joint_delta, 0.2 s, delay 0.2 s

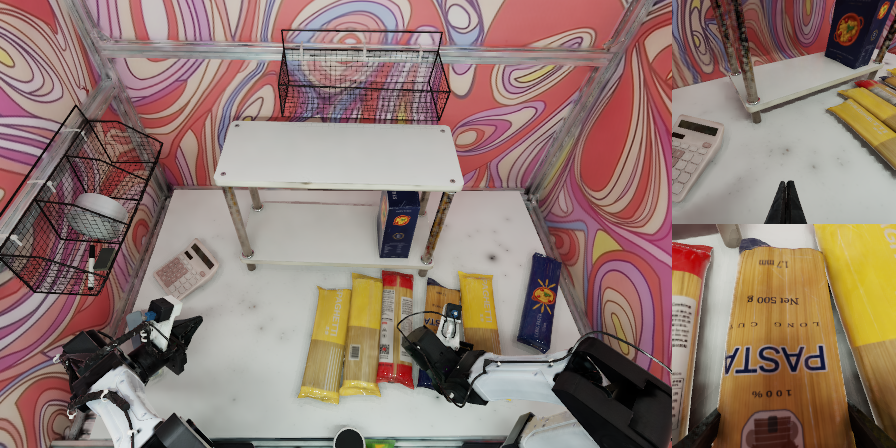R joints 47 84 21 -1 40 53, 245 -198 16, 70 -19 -69, -27 -96 -1, 76. L joints 50 56 27 -42 70 70, 225 326 159, 80 -51 -32, -54 -84 0, 0. Camera -115 51 891, 63 -1 -78, 0 -100 1

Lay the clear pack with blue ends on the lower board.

R593369628159538632480
